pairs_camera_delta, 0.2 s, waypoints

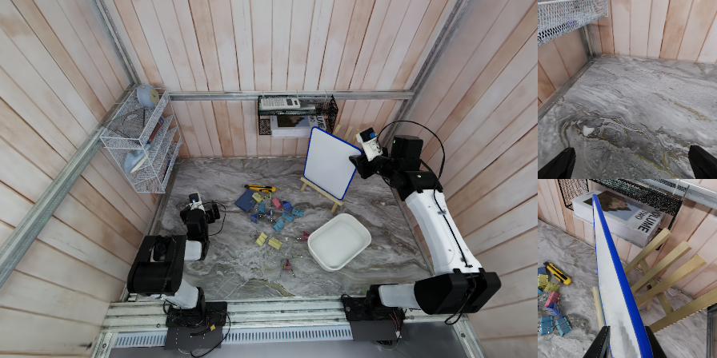R 300 -78 756, -35 -34 87, 86 -48 16, 31. L -289 112 928, -24 -53 81, 97 -19 16, 94. Camera 884, 0 -63 -78

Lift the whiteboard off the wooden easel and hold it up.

R: position x=-15 y=+27 z=-6 rotation rx=-8.3 ry=+9.3 rz=-12.1 grip=-1
